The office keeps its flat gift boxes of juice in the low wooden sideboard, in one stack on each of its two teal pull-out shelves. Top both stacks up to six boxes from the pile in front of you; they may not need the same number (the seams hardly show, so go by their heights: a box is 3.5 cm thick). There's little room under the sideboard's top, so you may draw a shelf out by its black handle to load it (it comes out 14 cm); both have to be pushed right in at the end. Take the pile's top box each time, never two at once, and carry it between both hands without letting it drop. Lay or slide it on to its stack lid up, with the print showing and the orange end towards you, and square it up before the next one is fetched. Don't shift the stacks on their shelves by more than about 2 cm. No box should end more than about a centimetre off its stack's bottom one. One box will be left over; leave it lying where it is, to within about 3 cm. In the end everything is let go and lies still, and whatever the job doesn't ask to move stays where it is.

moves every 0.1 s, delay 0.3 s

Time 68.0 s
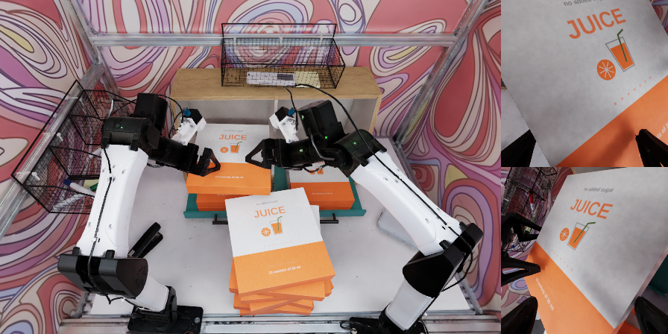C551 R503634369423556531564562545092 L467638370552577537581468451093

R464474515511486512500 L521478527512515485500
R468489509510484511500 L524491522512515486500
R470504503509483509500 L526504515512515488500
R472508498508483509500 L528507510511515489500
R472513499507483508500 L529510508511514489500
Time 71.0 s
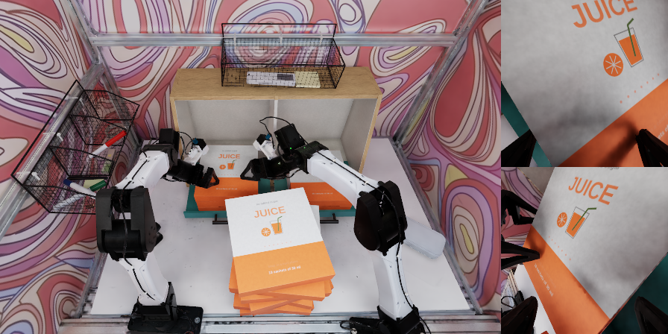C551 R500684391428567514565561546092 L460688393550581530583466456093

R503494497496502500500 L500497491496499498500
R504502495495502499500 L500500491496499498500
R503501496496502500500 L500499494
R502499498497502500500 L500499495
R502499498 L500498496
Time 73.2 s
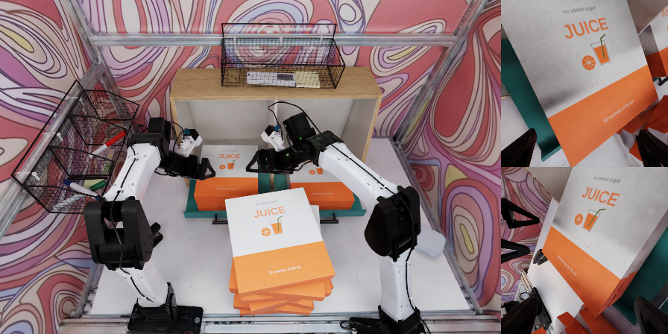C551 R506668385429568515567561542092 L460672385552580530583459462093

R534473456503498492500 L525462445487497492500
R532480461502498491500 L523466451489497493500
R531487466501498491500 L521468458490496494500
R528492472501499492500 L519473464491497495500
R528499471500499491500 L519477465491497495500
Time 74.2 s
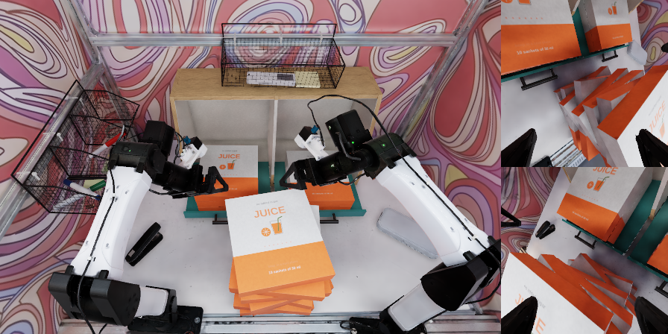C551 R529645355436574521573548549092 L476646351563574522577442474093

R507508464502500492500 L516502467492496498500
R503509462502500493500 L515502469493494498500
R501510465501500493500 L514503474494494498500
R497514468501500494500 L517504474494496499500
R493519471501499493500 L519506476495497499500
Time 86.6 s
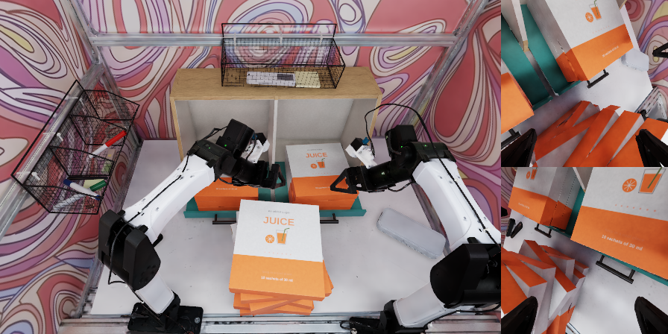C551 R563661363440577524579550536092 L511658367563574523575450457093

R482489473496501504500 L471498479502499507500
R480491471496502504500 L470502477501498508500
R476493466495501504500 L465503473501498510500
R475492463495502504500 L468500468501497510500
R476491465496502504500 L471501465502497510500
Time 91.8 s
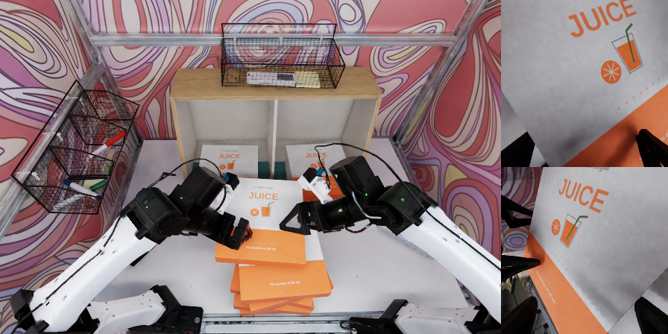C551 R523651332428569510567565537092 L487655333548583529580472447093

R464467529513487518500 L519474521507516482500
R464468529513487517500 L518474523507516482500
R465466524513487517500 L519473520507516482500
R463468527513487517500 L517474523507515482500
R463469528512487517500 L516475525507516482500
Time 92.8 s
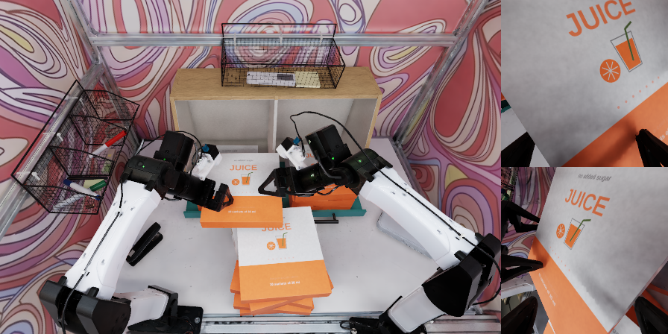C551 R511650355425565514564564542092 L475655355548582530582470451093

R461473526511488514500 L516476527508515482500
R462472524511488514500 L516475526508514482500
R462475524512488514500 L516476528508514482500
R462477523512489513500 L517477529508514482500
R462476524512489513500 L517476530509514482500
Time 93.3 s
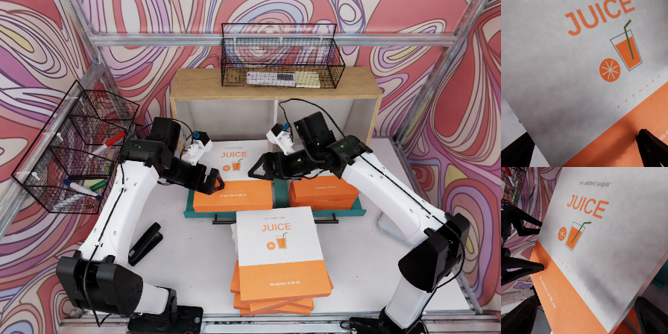C551 R504649370423562518562564546092 L468655369548581533583470453093

R464481523512487513500 L520481533510514483500
R467487520511486512500 L525486533511514483500
R469490518511485512500 L528488535512514484500
R471499513510484512500 L529498531511514485500
R473508507508484511500 L530506526510514486500
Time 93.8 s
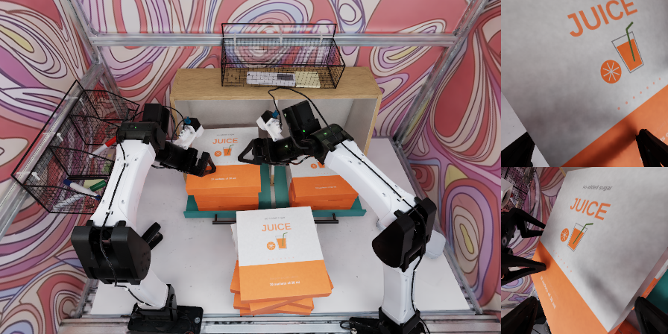C551 R498650383423559522561562548092 L462656382548581534583470454093

R474514503507483510500 L530514521509514487500
R474510497506483510500 L529510514508513487500
R474517496504484509500 L528516510506513488500
R476522495503484508500 L528520508506513488500
R476514492504485509500 L528512505506512488500
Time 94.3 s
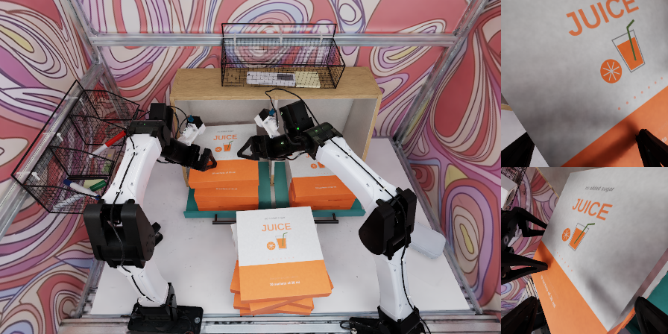C551 R497659393423559523561561551092 L462666392548581535583471453093

R477515491503485509500 L527512503505512489500
R478513489503486509500 L526510501505511489500
R479512488501487508500 L526508499504511489500
R479513487498488508500 L526508496502510489500
R486515490495493504500 L521506495498507491500
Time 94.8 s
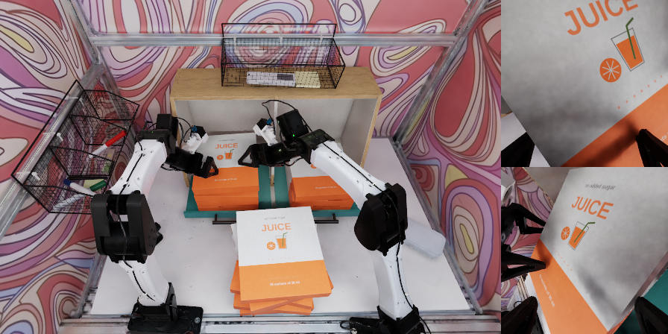C551 R497670394424562519562560551092 L462677393548582532583470453093

R492518491492496501500 L516510492494503492500
R505513494490501500500 L501510496493498494500
R517513497488505499500 L489510500493494496500
R520513498488506499500 L485510501493493497500
R515490498491505500500 L489484503497494497500
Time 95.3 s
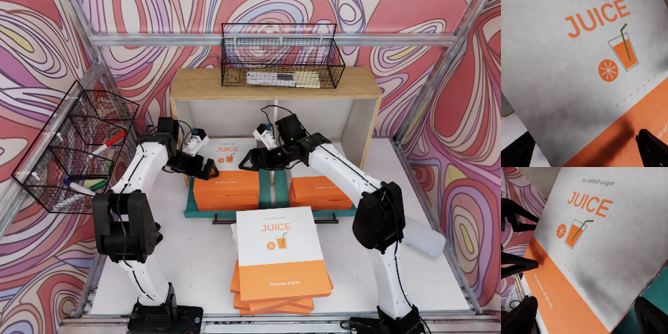C551 R498674394425563517562561549092 L462678393548581532583469454093

R510467500495504502500 L492461505500495498500
R506465499497502502500 L497464504501497498500
R504479498 L499481498499499497500
R506506494493500499500 L499503491495500497500
R507517493491500498500 L499507491494500497500
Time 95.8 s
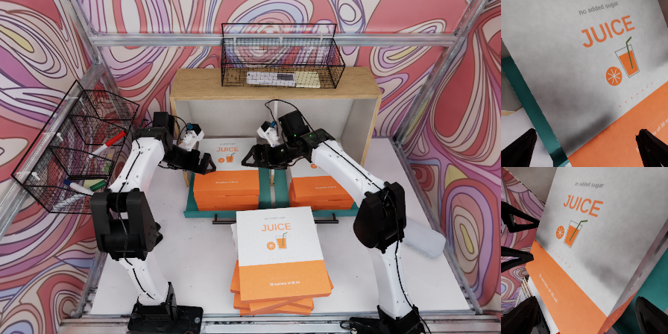C551 R499665396424562520563564544092 L459669397547580537585469458093

R506515495493500498500 L499506494496500497500
R505514496494500499500 L499506495497500497500
R505513497495500499500 L500505496497500498500
R504510499496500499500 L501504497498500498500
R502504500 L502501498
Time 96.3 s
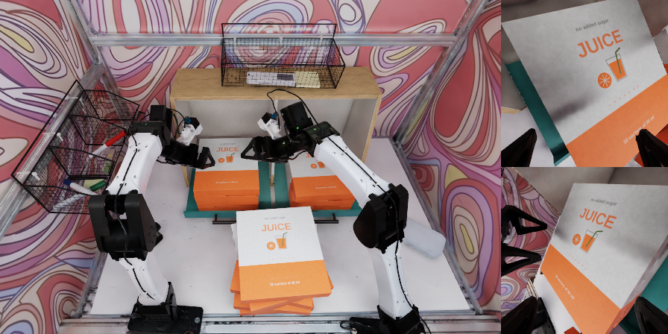C551 R500664395424562519563564543092 L459669395547581535585468459093

L502501499
hold
R499499501
R499498501
R499497501
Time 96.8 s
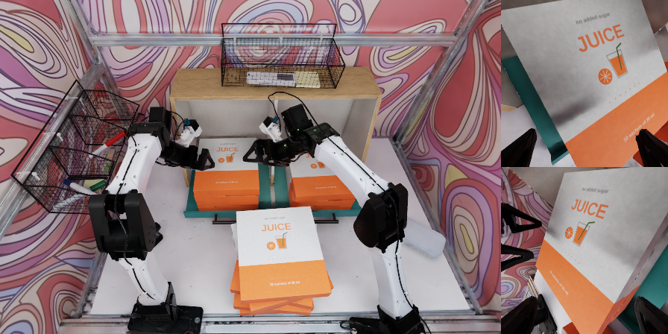C551 R501667394425564516564565540092 L459670394549581533585465460093

R499497501
R499497501
R499498501
hold
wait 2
R507496491502500498500 L503495487497500498500
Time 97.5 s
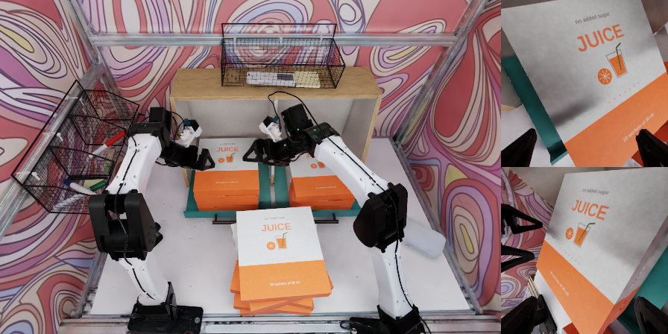C551 R501667394425564516564565540092 L459670394549581533585465460093

R514492483503500496500 L507491473494499497500
R514492482503500496500 L507490472494499497500
R519480476507500496500 L512484464495499496500
R523472470509500496500 L517481460496500496500
R527472464509500495500 L521483454494500495500
R529473464510500495500 L525484452493500495500
R530478465510500494500 L526486452492500494500
R531486464508500493500 L525489452492500494500
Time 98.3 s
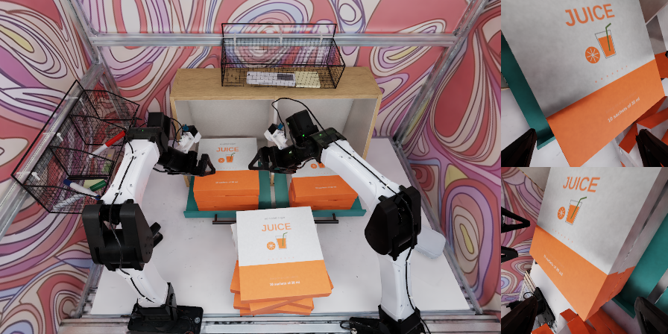C551 R508666385429569516568562539092 L462668383551581529584459465093

R523490474507499494500 L519491464494500495500
R526494473506499493500 L518491464493500495500
R529498470505500492500 L519491463493500495500
R536501463504500491500 L523492455492501495500
R531497471505500493500 L519491462494501496500
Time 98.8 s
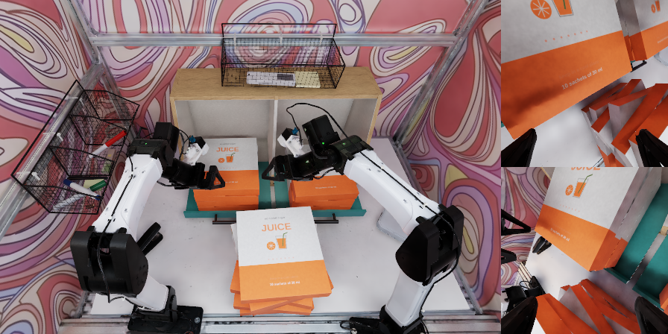C551 R517660373432570520571556543092 L470665369556579523582452468093

R532496472506501493500 L518490462494500496500
R534501471505501492500 L517492462493500496500
R539506466503502490500 L520493456492500495500
R533503473503502492500 L516493464493500496500
R528501469503502492500 L515493465494500496500
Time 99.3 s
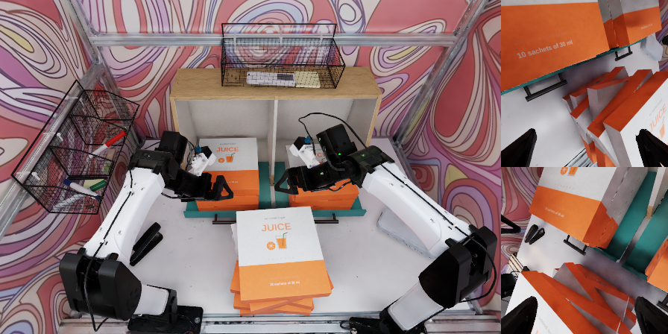C551 R527661362437575522575550544092 L478663356560578517579446471093

R524503463503502492500 L515494466494500496500
R525506454502503491500 L517495461493500496500
R520504464502502493500 L512493471496500496500
R513504463502503494500 L511493474496499496500
R510508462501504494500 L512494475496499496500
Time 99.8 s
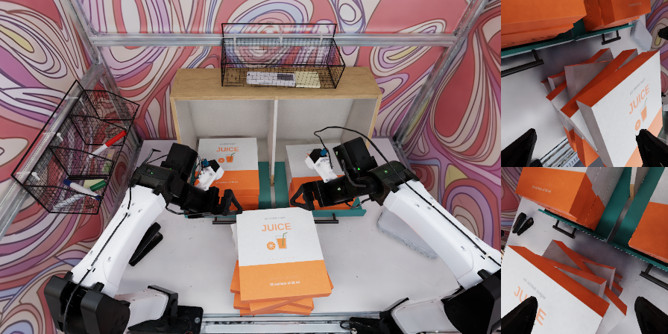C551 R537661351444578526579542543092 L484661342564576510576440474093

R508511454500504494500 L515495471496500496500
R506510454501503495500 L515497468496501495500
R503512456503503496500 L514501468496501495500
R501516459502502495500 L513504469496501496500
R499518464503502496500 L513505471496501497500
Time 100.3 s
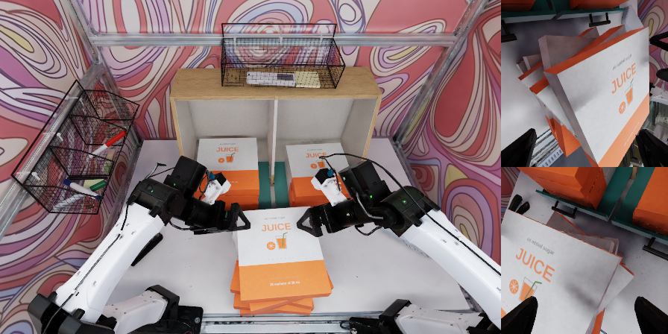C551 R538661335447580528581538545092 L490660331568573505572435477093

R499515473504502497500 L511504475497501497500
R500515480504502497500 L509504480
R503509491504503498500 L506502489500499499500
R503509495503503498500 L504503493500499500500
R504510495503503498500 L503505496
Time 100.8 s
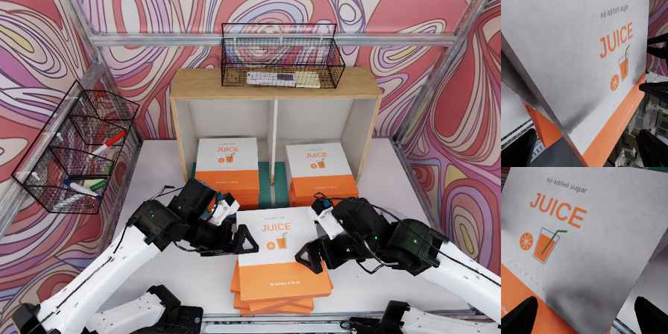C551 R535667318448582525579534550092 L495664317571570496568430478093

R503512493503501498500 L502507494500500501500
R505511494502501498500 L501504496
R505504497502501499500 L502493501504499498500
R504497499503501500500 L503485503506499497500
R504497499 L503486503506500497500
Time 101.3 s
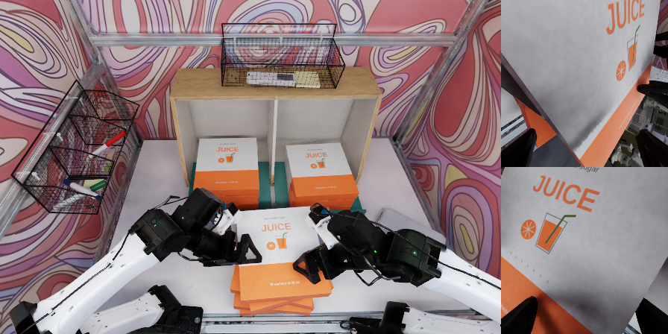C551 R534668316448581528579533551092 L496666314571570493568430481093

R504497499 L502487503506500497500
R504497499 L502489503506500498500
R504497499 L501490503505500498500
R504497500 L501490503505500498500
R504497500 L501490503505500498500
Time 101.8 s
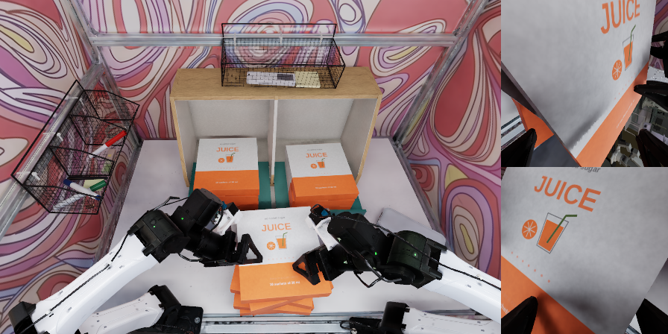C551 R534668316448581528580533551092 L496665314572570494568429480093

R504497500 L501491503505500498500
R503498500 L501494502504500499500
R502500500 L501498501
hold
hold
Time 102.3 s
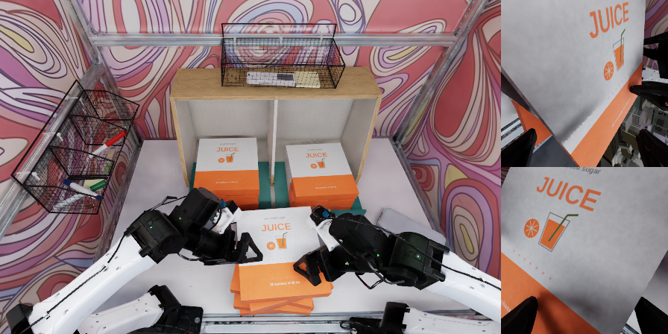C551 R535667315448580530580532551092 L496663314573569497566428478093

hold
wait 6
R489497498500497503500 L508496500502502497500
R479493495501493505500 L515492501504505494500
R469486495502490510500 L521483501507508490500
R464478496504488514500 L524476502508509486500
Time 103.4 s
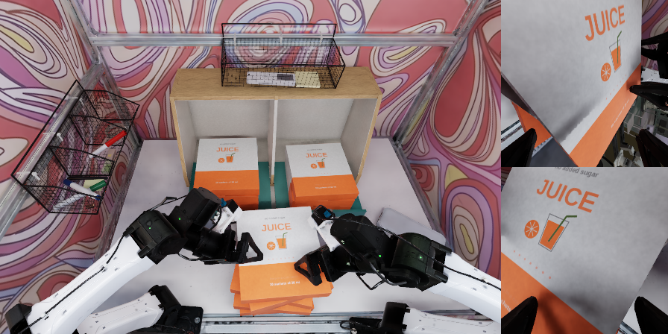C551 R535667315448580530580532551092 L497662314573568497566429476093

R468475496504487513500 L522473501509510486500
R471473495505486511500 L520471500509511487500
R472466498505485512500 L523464504509510486500
R473460501504485513500 L525457509509509485500
R477459510505485515500 L532454519511509482500
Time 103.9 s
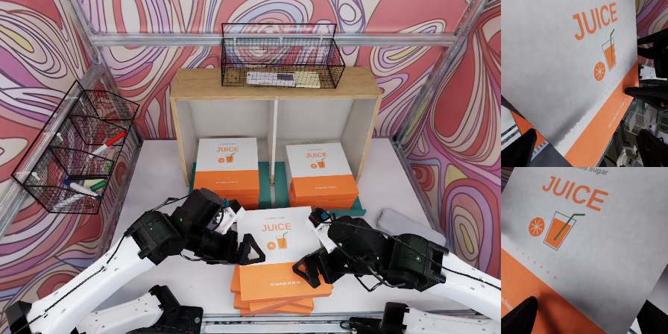C551 R534667315449580530579530554092 L498662314573568497565429473093

R480459517506484517500 L537453528514509480500
R483462525507484518500 L541459535514509480500
R486465529508484518500 L544464539514510480500
R488467532508484518500 L545466541514510481500
R489467533508483518500 L545467541514511481500
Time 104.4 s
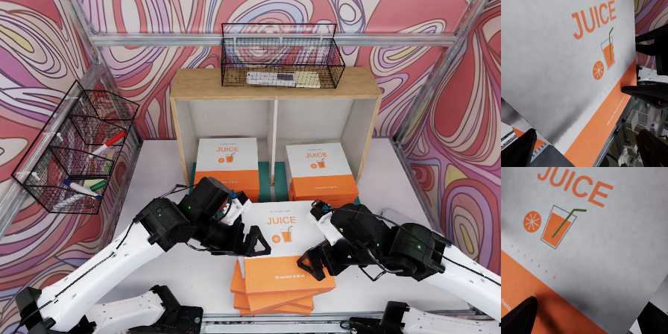C551 R538665320452583528579528554092 L502658320572570497566431470093

R482466522509482518500 L537466528513510482500
R482466522509483517500 L537467527512511482500
R485467524509483517500 L538468528512511482500
R482466521509484517500 L536468525511511482500
R484468525509485517500 L538471528512511483500
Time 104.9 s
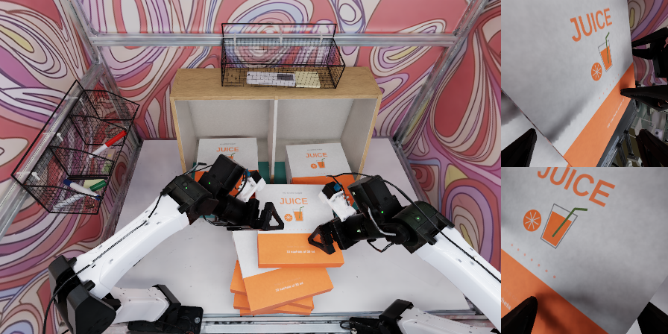C551 R546666332452583528580529553092 L510658333572569500565432466093

R486469527509485517500 L539471528511511483500
R483468523509485518500 L536469524511511483500
R485469527510486517500 L538471527511511483500
R487469528510486517500 L539471528511511483500
R484468525510486517500 L537471523510511483500
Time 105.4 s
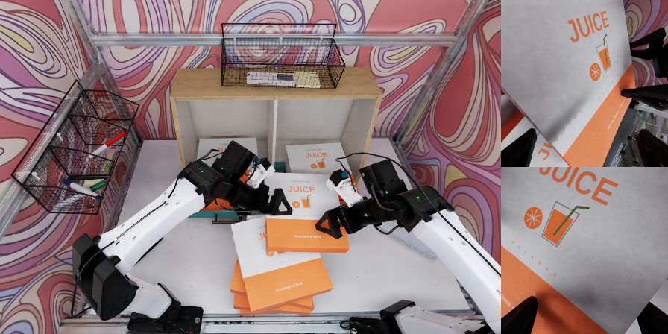C551 R553666344452583528581530550092 L517657346573569502564433462093

R486469528510486517500 L539473526511511484500
R487471529509486517500 L539474527511511485500
R485470526509486517500 L538473524511511485500
R485471528509486517500 L538476526511510486500
R486472528509486517500 L539477528511510487500
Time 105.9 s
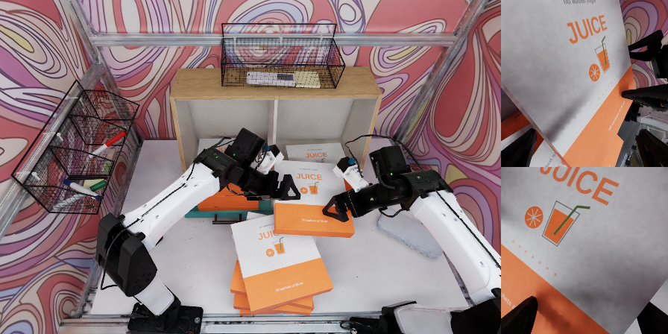C551 R559666354452583529582530549092 L524657357574568505563434458093

R484471526509487517500 L538476526512510487500
R485472529509487517500 L538480526511510488500
R485472530508486518500 L538483524510509489500
R485471530508486518500 L538483523509509489500
R484472533509487518500 L538484524510509489500
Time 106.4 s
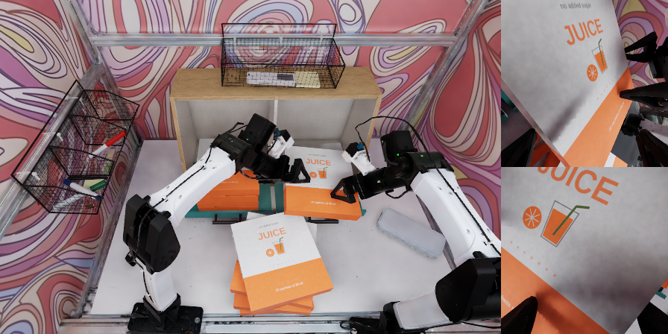C551 R567666366453583531583530548092 L531656369575566508562436454093

R483473533509487518500 L538485525510509489500
R482472532510488518500 L537484524511509489500
R476478535511487517500 L533489523511511488500
R471485535511487516500 L529494522511512488500
R467489540513486514500 L527496523511513487500
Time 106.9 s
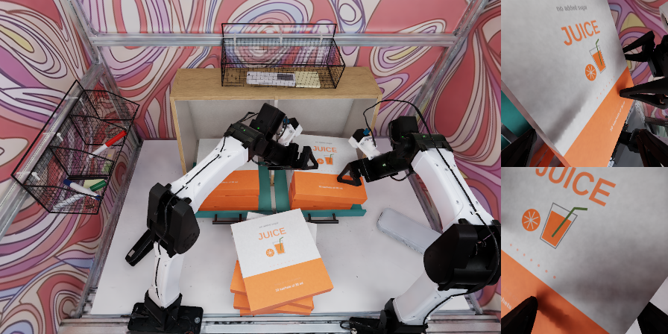C551 R574665381452581533583530547092 L539656383576564513561438450093

R468500533511487513500 L526507518509513489500
R468508524509487512500 L524515510507513490500
R468507513508487511500 L523513501506513491500
R468509506506487511500 L522514496504512491500
R468511503504488511500 L520516494503511492500
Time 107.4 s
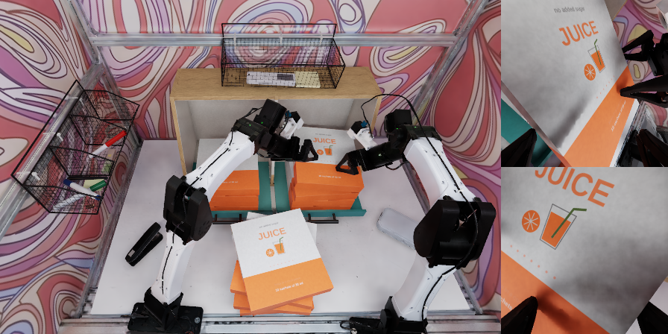C551 R576672393452581534583529548092 L540663394575564516561441447093

R468509501502489511500 L519517493501510493500
R468508498501490511500 L518515492499509494500
R474507496497493510500 L513514495497506496500
R480511493493496508500 L507517496494502499500
R494509496492501507500 L495516499492498501500
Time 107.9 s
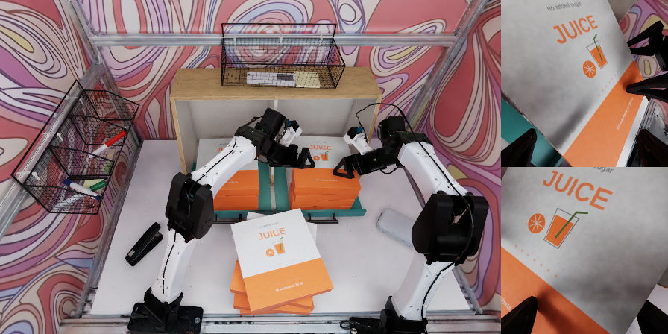C551 R575678394451580534582529548092 L540673395573567513562442448093

R507509499491505505500 L484516502490494503500
R514509501491507504500 L478516503489492504500
R513485504495506503500 L484494502491493502500
R510462507499505503500 L488470503494494500500
R507464506501504502500 L493468502496496499500
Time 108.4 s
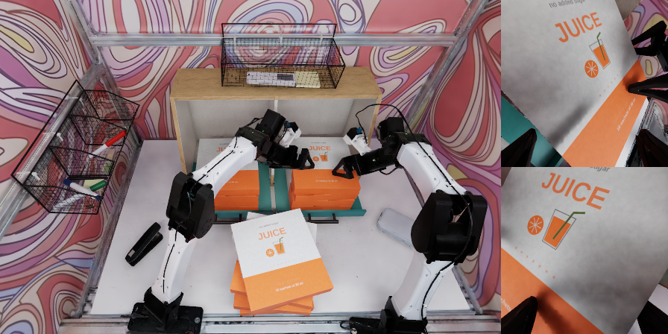C551 R575679395451581532583532546092 L539674395573567513563441450093

R503479500500502502500 L495482501497497500500
R502501493495501502500 L492511497492498503500
R502504493495501502500 L491521496491498504500
R502503496496501502500 L493518499492499503500
R502502497497501502500 L493517499493499503500
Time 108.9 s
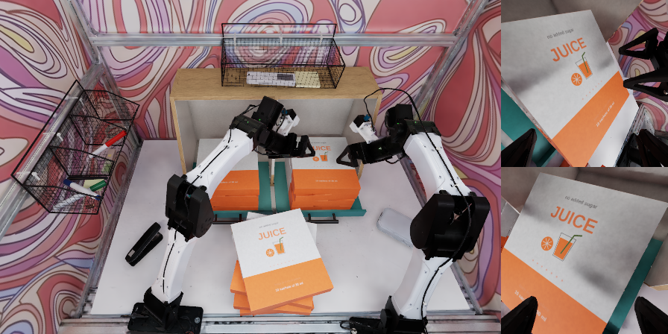C551 R577669398452580537585531543092 L538662396574565516563439452093

R502502499 L494514500494499502500
R502501500 L496510501496499501500
L499506500
L501504499
R498500502 L501503499
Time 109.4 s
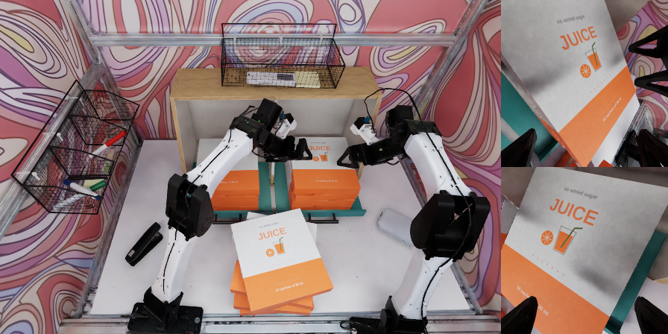C551 R578670396452581534585533541092 L536665396572568514566439457093

R498499502 L501502499
R499498502
R499498501
hold
hold
